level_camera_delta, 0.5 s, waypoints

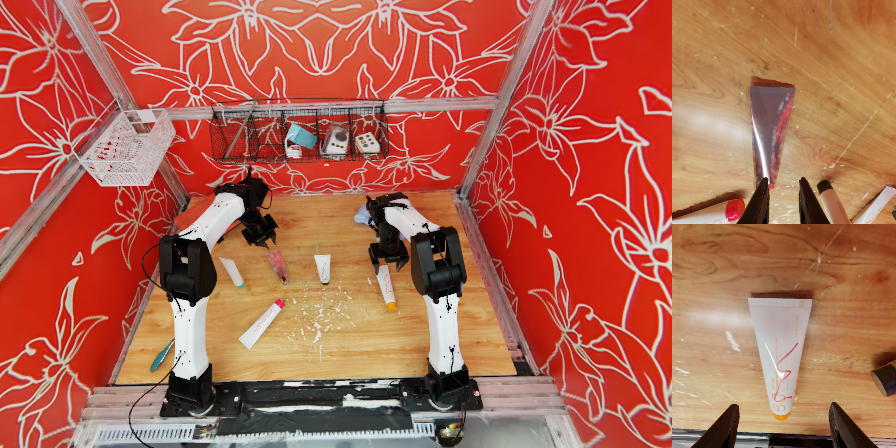R 138 816 486, 2 97 -26, 99 1 13, 65. L -237 782 570, 19 98 4, 81 -18 55, 22. Camera 888, -2 77 64, 100 3 0

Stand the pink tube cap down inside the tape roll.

R500500500500500500501 L509518491486523493544
